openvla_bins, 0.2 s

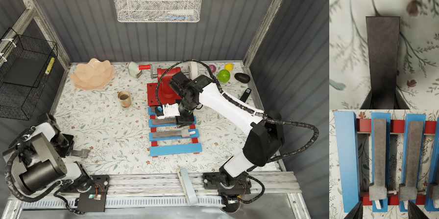R 58 48 800, -23 52 82, -10 -85 51, 49. L -451 200 881, -8 54 84, 14 -83 54, 24. Camera 863, -1 -54 -84

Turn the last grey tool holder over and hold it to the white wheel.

122 120 127 133 99 132 130 138 114 118 130 126 129 0
